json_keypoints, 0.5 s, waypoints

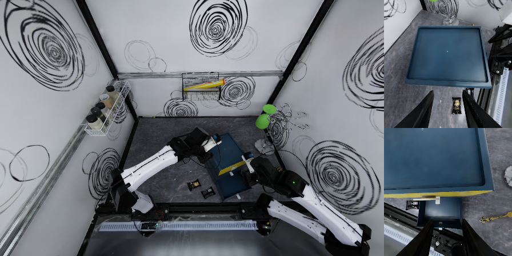R 145 -211 198, 51 22 -83, 35 -94 -3, 51. L 230 -23 262, 29 -60 -75, -91 -42 -1, 53. Camera -129 73 893, 65 -1 -76, -1 -100 0
{"right": {"points": [83.7, -237.5, 297.1, 133.1, -177.8, 198.9, 157.8, -244.2, 196.5]}, "left": {"points": [195.4, 48.7, 351.2, 196.7, -38.7, 261.2, 263.1, -8.0, 262.0]}}

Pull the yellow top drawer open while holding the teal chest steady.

{"right": {"points": [75.0, -210.7, 287.2, 133.5, -146.4, 197.0, 161.8, -212.4, 196.9]}, "left": {"points": [241.8, -14.8, 363.7, 235.9, -92.4, 265.0, 303.9, -61.8, 265.1]}}
